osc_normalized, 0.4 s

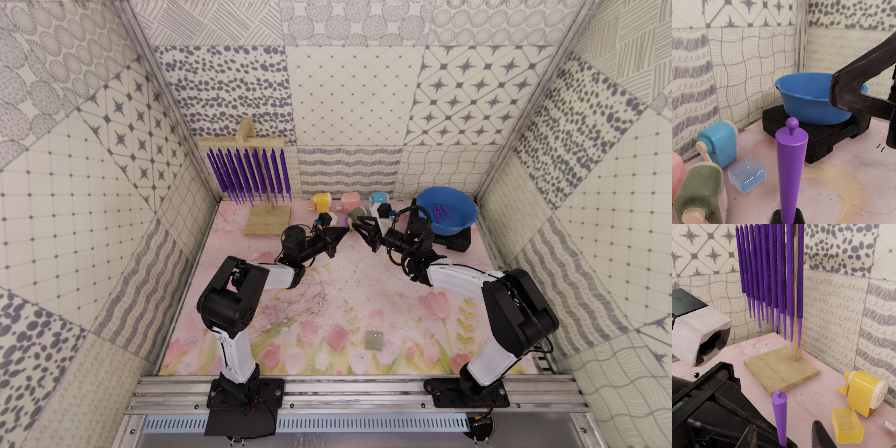R 402 -10 251, 54 84 -1, 84 -54 1, 27. L 421 29 192, 56 -83 -1, -83 -56 2, 3. Camera -119 61 881, 63 0 -77, 0 -100 0

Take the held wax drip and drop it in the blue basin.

[0.000, 0.000, 0.000, 0.000, 0.000, 0.000, 0.40, -0.002, -0.001, -0.001, 0.000, 0.000, 0.000, 1.00]
